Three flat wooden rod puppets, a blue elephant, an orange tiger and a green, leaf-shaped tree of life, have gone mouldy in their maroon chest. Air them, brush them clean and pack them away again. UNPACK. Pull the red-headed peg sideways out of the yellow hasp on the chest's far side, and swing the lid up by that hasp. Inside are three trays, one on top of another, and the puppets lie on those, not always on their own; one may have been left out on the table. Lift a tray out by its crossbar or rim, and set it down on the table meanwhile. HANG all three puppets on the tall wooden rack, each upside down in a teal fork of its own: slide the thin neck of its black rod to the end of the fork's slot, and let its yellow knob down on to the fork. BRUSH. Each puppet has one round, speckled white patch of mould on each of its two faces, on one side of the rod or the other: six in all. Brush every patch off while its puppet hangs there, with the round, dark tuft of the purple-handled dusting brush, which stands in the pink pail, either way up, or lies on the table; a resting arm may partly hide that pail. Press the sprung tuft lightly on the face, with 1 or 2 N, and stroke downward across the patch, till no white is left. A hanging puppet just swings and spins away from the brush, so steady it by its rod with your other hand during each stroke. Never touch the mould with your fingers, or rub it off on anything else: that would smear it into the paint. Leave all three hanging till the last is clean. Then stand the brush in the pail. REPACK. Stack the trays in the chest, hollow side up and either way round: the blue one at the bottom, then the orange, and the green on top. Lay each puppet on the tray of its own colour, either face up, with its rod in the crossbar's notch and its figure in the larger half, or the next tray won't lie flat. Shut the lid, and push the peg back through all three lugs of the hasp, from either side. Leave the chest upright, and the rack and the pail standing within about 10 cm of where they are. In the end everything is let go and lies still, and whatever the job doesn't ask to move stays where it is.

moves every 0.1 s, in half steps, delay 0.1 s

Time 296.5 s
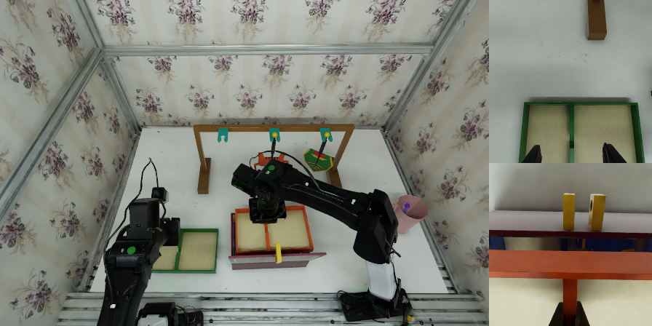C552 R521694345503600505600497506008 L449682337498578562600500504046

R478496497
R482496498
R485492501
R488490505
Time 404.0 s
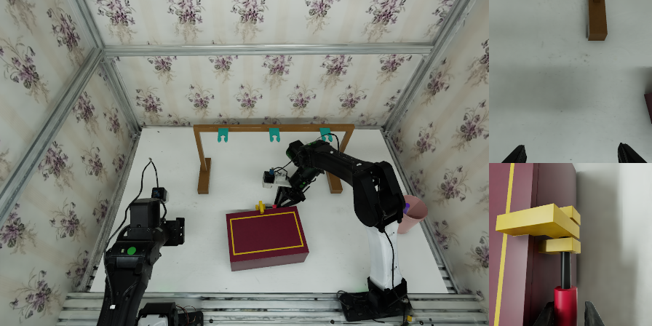C552 R532707366444574464489537592023 L449682337497578562600500504070

R499500504504500501495
R502502507504500499495
R502502507504500499495
R502502507504500499495
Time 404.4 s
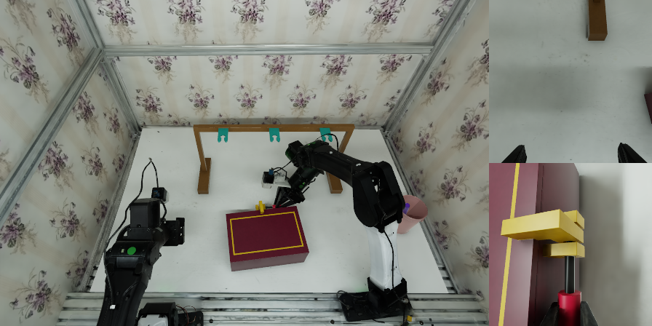C552 R531707366443574463489538592017 L449682337497578562600500504070

R502502507504500499495
R502502507504500499495
R502498507504500499509
R503494505
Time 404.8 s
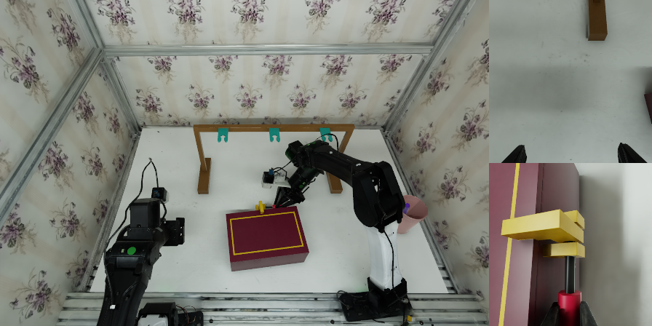C552 R531707366443574463489538592016 L449682337497578562600500504070

R503492503
R503488503
R503488503
R503488503
R503488503
R503488503
R503488503
R503488503
R503490503
R501490503
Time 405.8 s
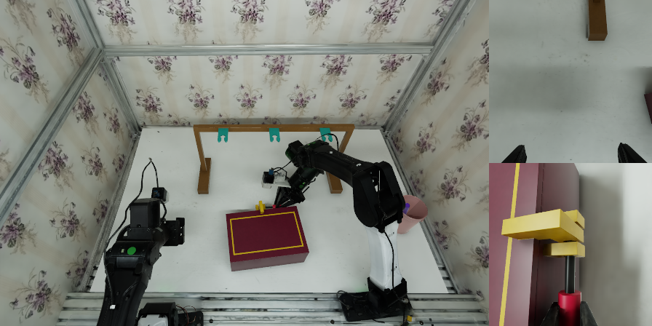C552 R532707366444574463489537592016 L449682337497578562600500504070

R500490500
R497492501
R497494501
R498494499
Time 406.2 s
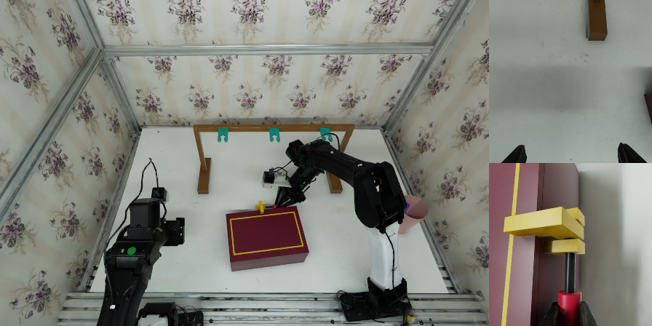C552 R532706366445575464489536593017 L449682337497578562600500504070

R496496499
R496496499
R496496499
R498496499
R498496499
R498496499
R496498499
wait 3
R494500500
R492500499
R489498501
R485500500
R483500501501500503500
R482502498
R485502500
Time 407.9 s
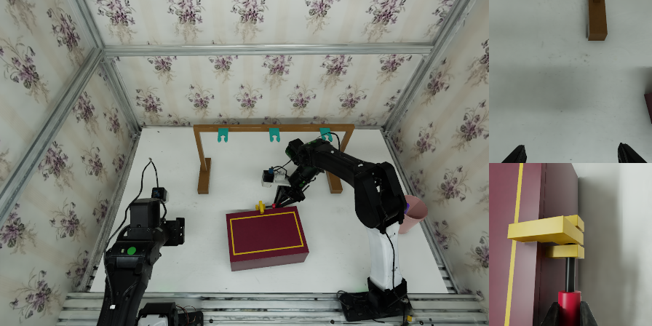C552 R531705366444575465489536593017 L449682337497578562600500504070

R490504499
R494504500
R494504500
R494504500
R494504500
R496504501
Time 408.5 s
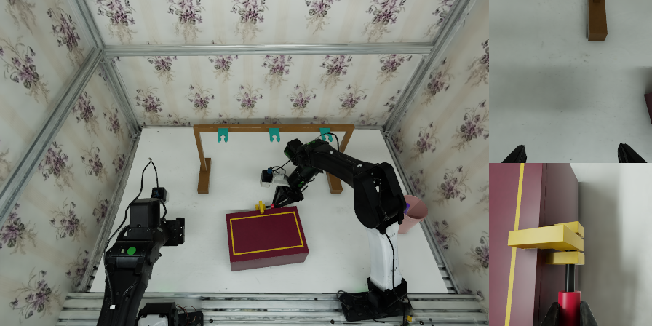C552 R530705366443574465489535593017 L449682337497578562600500504070

R498504499
R500506500
R500504500
R500504500
R502504501
R502506501
R502506501
R502504501
R502504501
R502504501
R502506501
R502504501
R502504501
R502504501
R503504499
R502504501
R502504501
R503504499
R498504499
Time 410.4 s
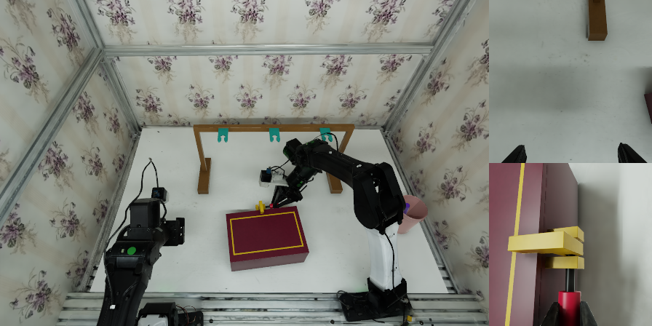C552 R529705366443575465489535593017 L449682337497578562600500504070

R494506498
R490506497
R489506496
R484506497
R482506496
R484506497
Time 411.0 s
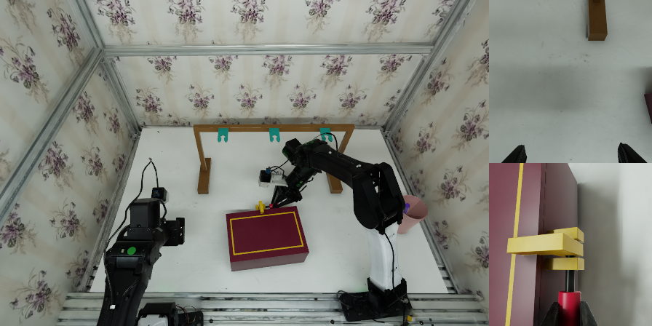C552 R529705366444575465489535593017 L449682337497578562600500504070

R486504498
R492504498
R494504498
R494504498
R494504498
R494504498
R494504498
R494504498
R496502499
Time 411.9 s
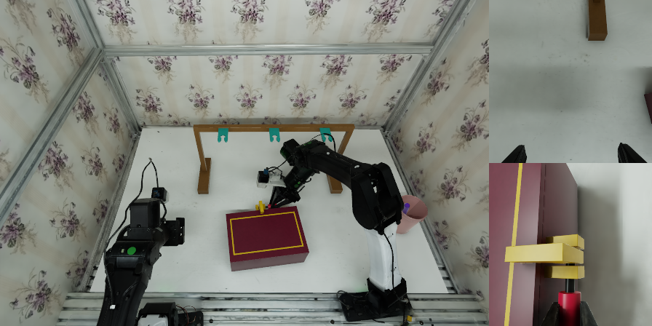C552 R527705366444575465489535593016 L449682337497578562600500504070

hold
R504500499
R508500501
R508500501
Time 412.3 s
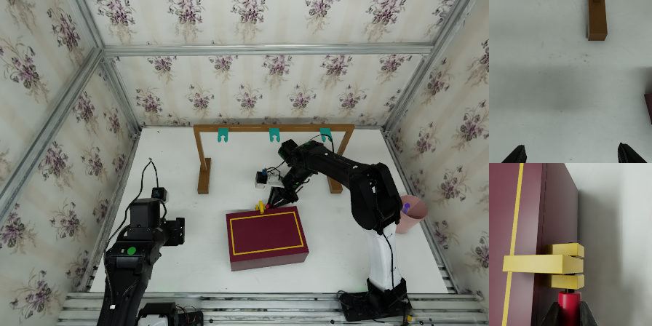C552 R526706365443575465488534593016 L449682337497578562600500504070

R506500500
R505500497
R505500497
R505500497
R503500497
R503500497
R503500497
R503500497
R503500497
R503500497
R503502497
R499500497
R496500499
R492500499
R490500499498502499500
R489500501
R493500502
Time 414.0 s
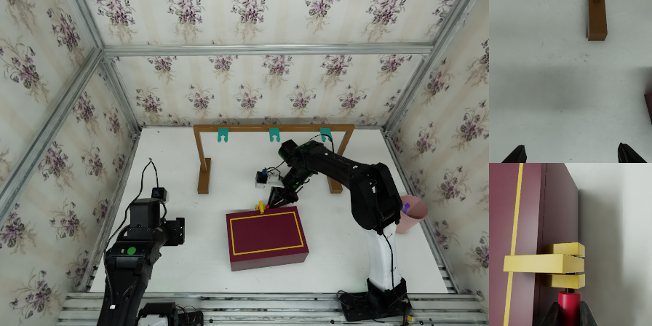C552 R526706365443575465489536593016 L449682337497578562600500504070

R492500504
R492500504
R492500504
R492500504
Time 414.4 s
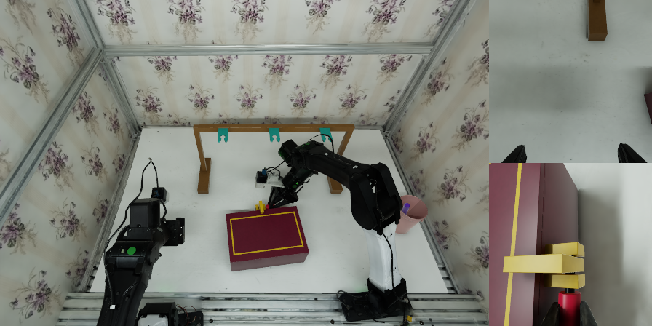C552 R526706365443575465490536593016 L449682337497578562600500504070

R492500504
R492500504
R494498504
R494498504
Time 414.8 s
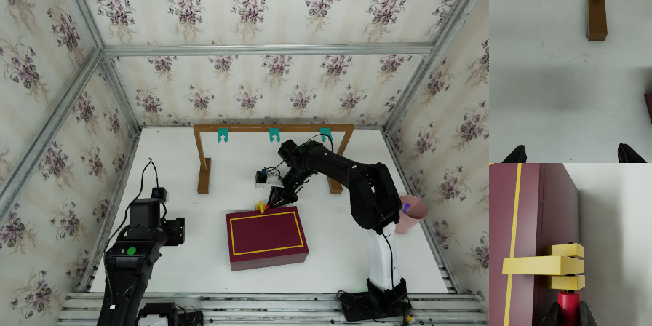C552 R526706365443574464490537592016 L449682337497578562600500504070

R497498503
R499498504
R499498504
hold
R499498504
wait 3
R499498502502500501514
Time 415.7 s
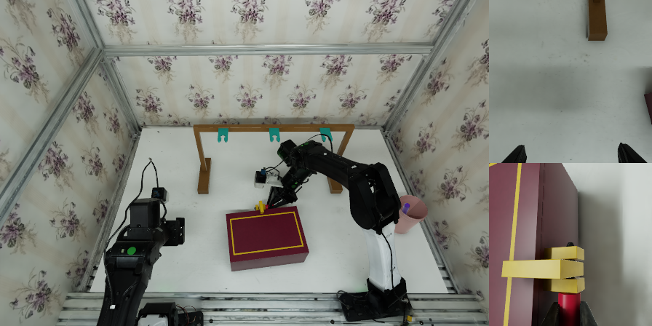C552 R525706365443574464490537592016 L449682337497578562600500504070

R499500502502500501511
R502500501500500500505
R503498497
R503498497
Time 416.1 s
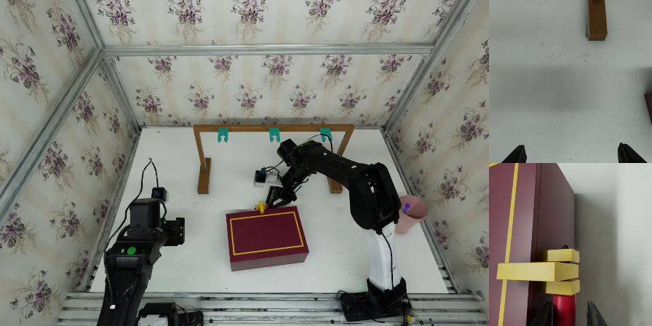C552 R525706366443574466489535593028 L449682337497578562600500504070

R503500497
R515482505
R527466513
R539448510502510494500
R553440506505520491500
R560440490509534486500
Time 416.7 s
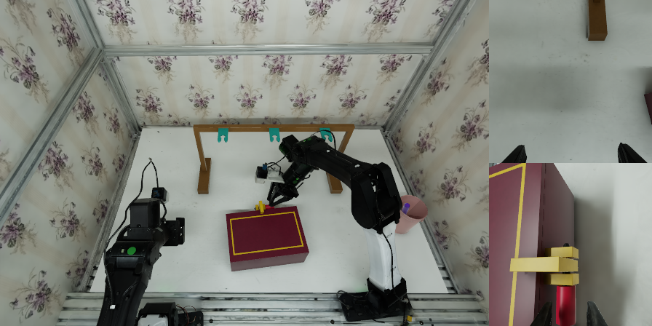C552 R527701368442575467491535593028 L449682337497578562600500504070

R561438482512542483500
R562450484514550482500
R564466497516554484500
R574482505514558483500
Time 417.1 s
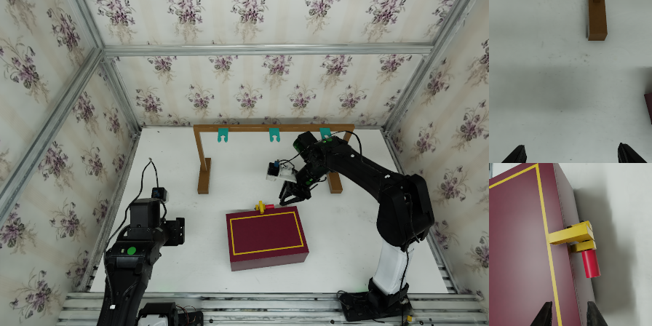C552 R535691362443580481510530595028 L449682337497578562600500504070

R580488511515560486500
R582488514516560488500
R584488512518560491500
R582486512520560492500
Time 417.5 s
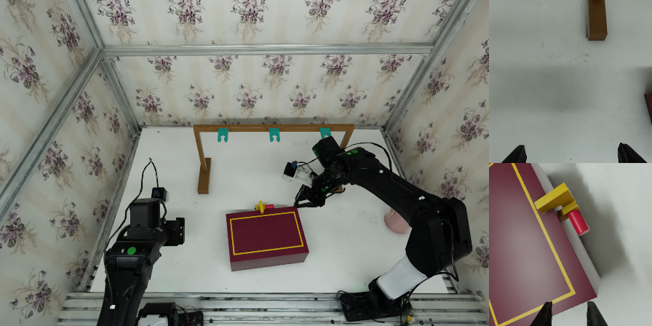C552 R547688360446584500537524590028 L449682337497578562600500504070

R582486512521560492500
R581486509521558492500
R583486510521558494500
R583488510521560494500
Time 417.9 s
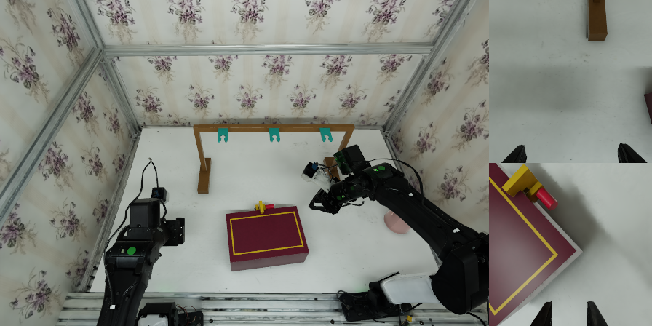C552 R559686357452585521561516578028 L449682337497578562600500504070

R583490510521560494500
R584490508521560494500
R585490509521560494500
R563494512516544495500
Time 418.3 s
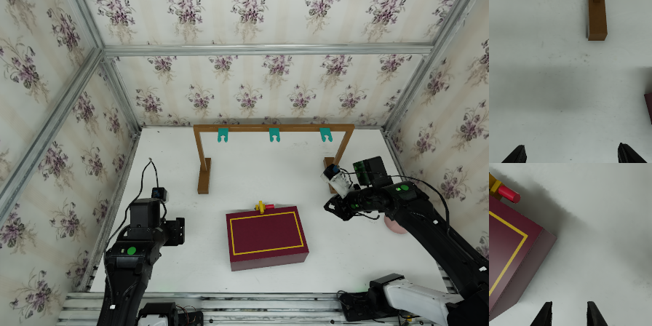C552 R571684355462584539580509559028 L449682337497578562600500504070

R557494512514542494500
R555496511514540494500
R558496508514540494500
R547494511514532496500
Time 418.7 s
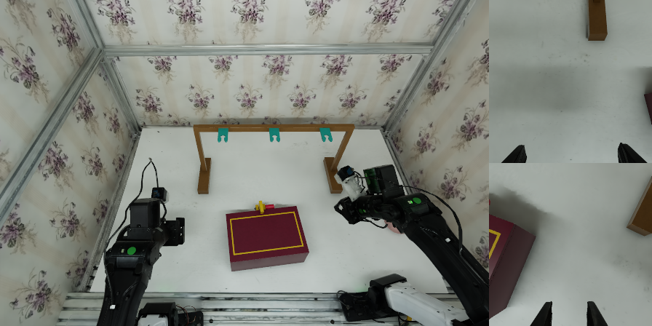C552 R578683353471582549590505544028 L449682337497578562600500504070

R540494513514528496500
R537500510511526497500
R537498510511524497500
R536494512512524495500
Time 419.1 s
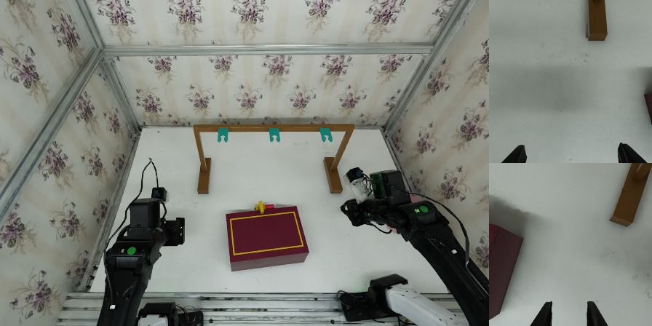C552 R582682352477581554594503535028 L449682337497578562600500504070

R534494511512522495500
R533496509511522497500
R534498507511520497500
R529498509509518497500
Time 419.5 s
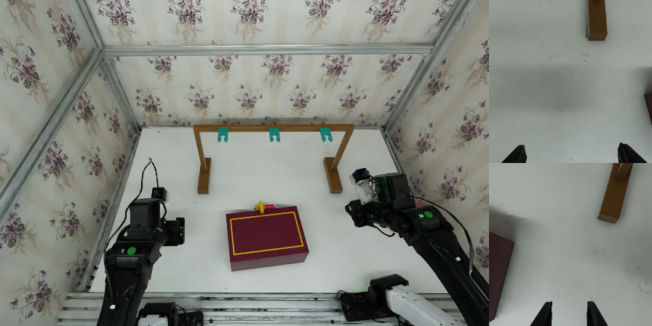C552 R585682352482579558596502528028 L449682337497578562600500504070

R522498511508514496500
R517500512508510496500
R515500511508508496500
R513500511506508496500
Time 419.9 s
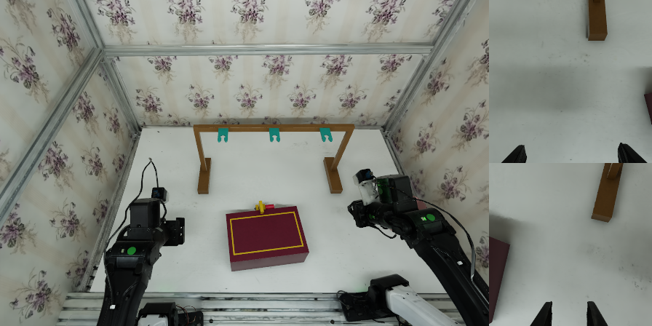C552 R587681352484579560597501524028 L449682337497578562600500504070

R513498513508508496500
R511496512507506498500
R507496511506504500500
R504496508
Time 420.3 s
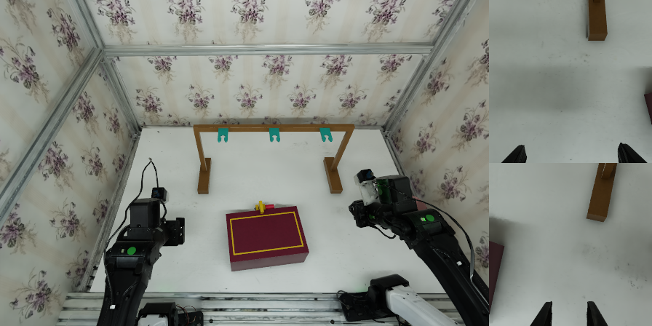C552 R588682352487578561598500522028 L449682337497578562600500504070

R501496504
hold
hold
hold
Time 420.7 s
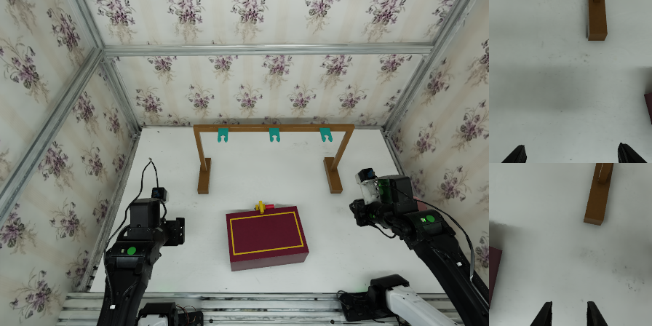C552 R588681353487577563598499521028 L449682337497578562600500504070

hold
hold
hold
hold
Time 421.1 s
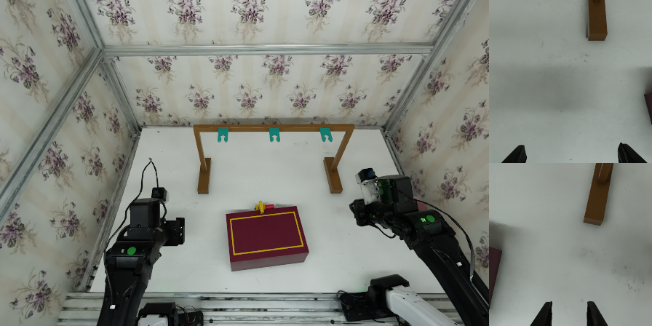C552 R589681353487577563598499521028 L449682337497578562600500504070

hold
hold
hold
hold
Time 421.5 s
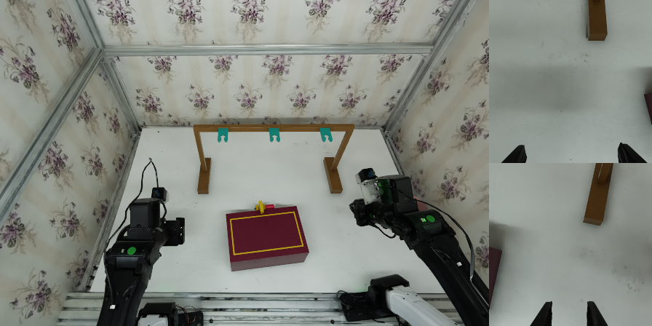C552 R589681353487577563598499521028 L449682337497578562600500504070

hold
hold
hold
hold
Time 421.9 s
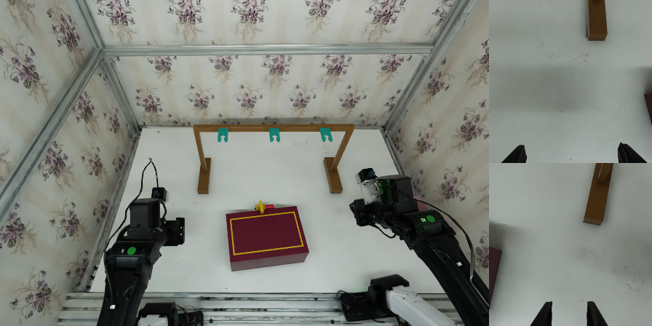C552 R589681353487577563598499521028 L449682337497578562600500504070

done
